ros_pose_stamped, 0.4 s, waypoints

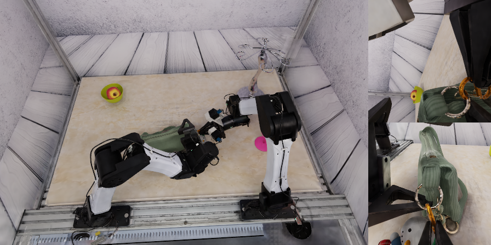R 315 -85 82, -17 95 -28, 99 17 -1, 3. L 300 -34 130, 98 7 -16, -13 -31 -94, 86. Camera -186 -5 892, 56 -1 -83, -4 -100 -2
right_pose: {position: {x: 0.3146, y: -0.0853, z: 0.0816}, orientation: {x: -0.515, y: -0.610, z: -0.385, w: 0.462}}
right_gripper: {position: 0.0032}
left_pose: {position: {x: 0.3002, y: -0.0337, z: 0.1296}, orientation: {x: -0.630, y: 0.430, z: -0.507, w: 0.402}}
left_gripper: {position: 0.0856}

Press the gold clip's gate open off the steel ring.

right_pose: {position: {x: 0.3143, y: -0.0858, z: 0.0817}, orientation: {x: -0.517, y: -0.611, z: -0.382, w: 0.462}}
right_gripper: {position: 0.0000}
left_pose: {position: {x: 0.3089, y: -0.0451, z: 0.1279}, orientation: {x: -0.619, y: 0.456, z: -0.516, w: 0.378}}
